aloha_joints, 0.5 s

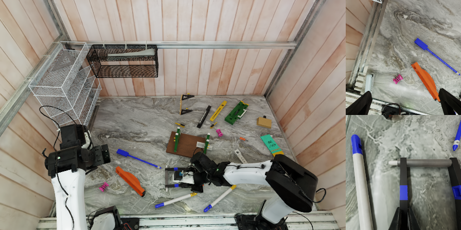R joints 52 93 38 -1 -22 -32, 163 13 18, 0 64 -77, 100 1 1, 10. L joints 16 56 69 -76 0 0, 202 366 231, 44 13 -89, 29 -96 0, 94. Camera -123 71 887, 63 -2 -78, -2 -100 0
[0.280, 0.973, 1.211, -1.326, -0.001, -0.006, 1.00, 0.915, 1.632, 0.671, -0.024, -0.390, -0.562, 0.11]

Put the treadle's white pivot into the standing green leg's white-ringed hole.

[0.280, 0.973, 1.211, -1.326, -0.001, -0.006, 1.00, 0.916, 1.555, 0.714, -0.162, -0.386, -0.563, 0.00]
